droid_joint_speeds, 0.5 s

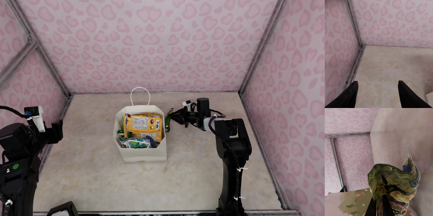R joints 6 123 74 15 -61 61, 479 -106 103, 30 91 -27, -13 -24 -96, 10. L joints 21 47 50 -24 15 6, 299 373 302, 93 8 -35, 9 -100 0, 64. Camera -116 -66 880, 64 1 -77, -1 -100 -1

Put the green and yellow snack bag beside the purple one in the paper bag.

[0.00, 0.00, 0.00, 0.00, 0.00, 0.00, 0.91, 0.00, 0.00, 0.00, 0.00, 0.00, 0.00, 0.31]
